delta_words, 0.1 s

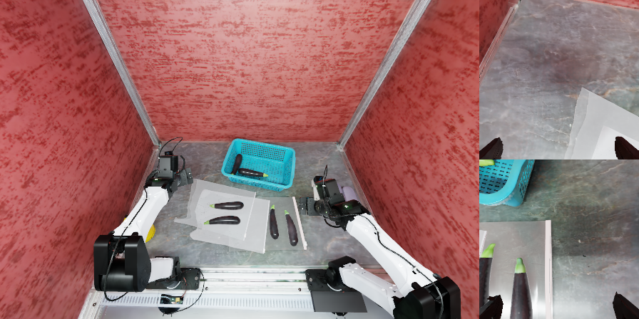R 299 740 366, -3 85 53, 100 2 2, 90. L -278 707 484, -18 73 66, 97 1 25, 91. Camera 880, 0 77 64, 100 0 0

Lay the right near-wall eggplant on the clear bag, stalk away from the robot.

R right 8 up 9 near 1 tipnear 2 cw 1 tipright 1 open 1 L right 0 close 1
